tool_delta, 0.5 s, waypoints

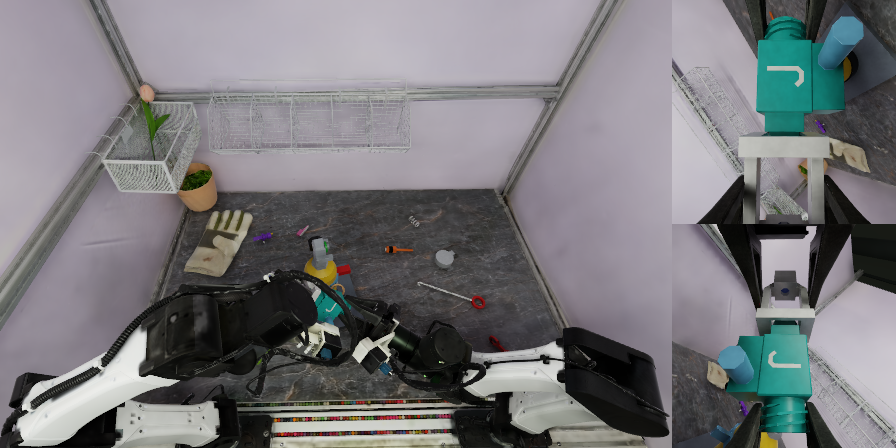R 21 590 278, -84 -29 45, 50 -74 45, 33. L -74 524 277, 23 61 76, -50 74 -45, 50. Camera 878, 0 77 63, 100 0 0

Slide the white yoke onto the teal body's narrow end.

R499500500500500500467 L509501508500497500456
